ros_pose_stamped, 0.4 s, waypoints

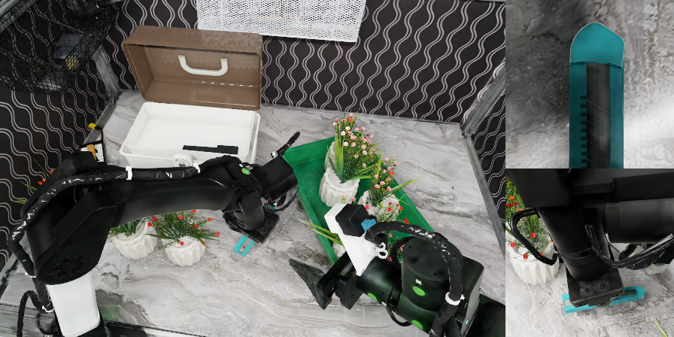R 160 -92 242, 56 74 -37, 80 -60 0, 100. L 267 22 57, 21 -9 -97, -45 -89 -2, 26. Camera -75 -21 720, 61 9 -79, 14 -99 0
right_pose: {position: {x: 0.1604, y: -0.0924, z: 0.2423}, orientation: {x: -0.740, y: -0.369, z: -0.503, w: 0.250}}
right_gripper: {position: 0.0997}
left_pose: {position: {x: 0.2672, y: 0.0218, z: 0.0569}, orientation: {x: 0.966, y: -0.231, z: 0.111, w: 0.019}}
left_gripper: {position: 0.0261}

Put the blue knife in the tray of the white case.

right_pose: {position: {x: 0.1604, y: -0.0924, z: 0.2426}, orientation: {x: -0.740, y: -0.368, z: -0.504, w: 0.251}}
right_gripper: {position: 0.1000}
left_pose: {position: {x: 0.2822, y: 0.0663, z: 0.1762}, orientation: {x: 0.985, y: 0.027, z: 0.165, w: 0.033}}
left_gripper: {position: 0.0000}
